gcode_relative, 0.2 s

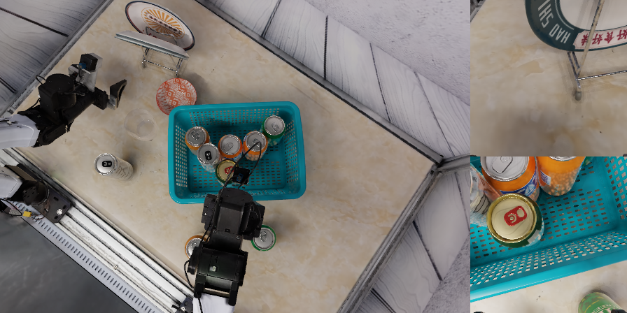R 304 -168 199, 45 19 -87, 39 -92 0, 74. L 382 336 85, 87 13 -48, 11 -99 -6, 88. Camera 277 -188 960, 15 11 -98, 59 -81 0

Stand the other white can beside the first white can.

T1 G91 G1 X5.4 Y27.8 Z6.4 A0.1 B-0.6 C2.6 S73.4
